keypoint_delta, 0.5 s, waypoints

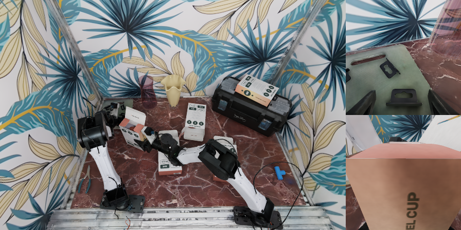R -180 774 457, -89 3 45, 45 1 89, 56. L -332 849 667, 25 36 90, 96 1 -27, 72. Camera 883, 0 79 61, 100 0 0

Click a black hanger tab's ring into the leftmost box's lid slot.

R500502500502497503498497496 L502515494503508496494512496
